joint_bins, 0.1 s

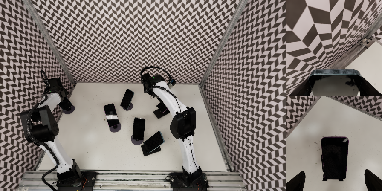R joints 28 126 128 -87 41 85, 436 -198 204, 35 -56 -75, -86 -52 -1, 97. L joints 19 113 85 -14 -24 -20, 483 552 152, 49 61 -62, 78 -63 -1, 71. Camera -96 -47 869, 63 0 -78, 1 -100 1

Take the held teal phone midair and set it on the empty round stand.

128 128 128 128 128 128 253 128 129 128 128 128 128 155
